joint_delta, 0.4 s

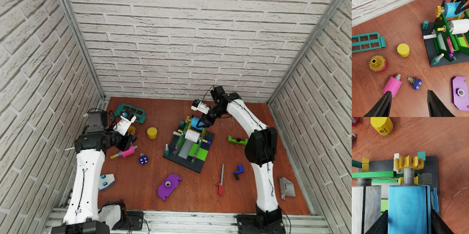R joints 20 134 127 -68 -30 -40, 457 -54 130, 3 54 -84, 90 -39 -21, 53. L joints 10 64 65 -56 27 33, 286 274 249, 58 -37 -73, -53 -85 0, 49. Camera -111 93 905, 61 -2 -79, 2 -100 4

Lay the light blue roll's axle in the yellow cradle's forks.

R497518488502475500489 L500500500500500500501
